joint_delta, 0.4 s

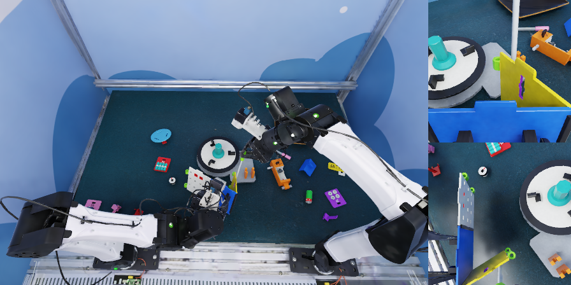R joints 35 84 84 -62 -26 -15, 249 -53 256, 11 60 -79, 84 -49 -25, 11. L joints -83 71 29 3 -46 -29, 162 18 144, 79 -44 -43, -50 -87 -2, 50. Camera -123 27 847, 57 2 -82, 2 -100 0

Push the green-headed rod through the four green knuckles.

R480501508486486485489 L500500500500500500484
